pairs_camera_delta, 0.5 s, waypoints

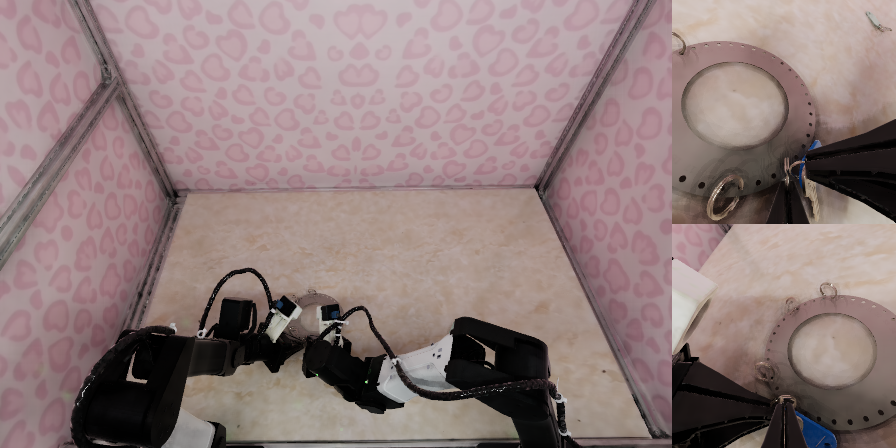R -56 262 873, -48 -19 85, 87 0 49, 2. L -85 279 891, 74 17 65, 59 32 -75, 2. Camera 879, -1 -64 -77

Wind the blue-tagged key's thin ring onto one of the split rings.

R: position x=-1 y=+0 z=-1 rotation rx=-0.1 ry=-0.6 rz=-0.1 grip=-2 | L: position x=+0 y=-1 z=+1 rotation rx=+0.6 ry=-0.9 rz=-0.3 grip=-2
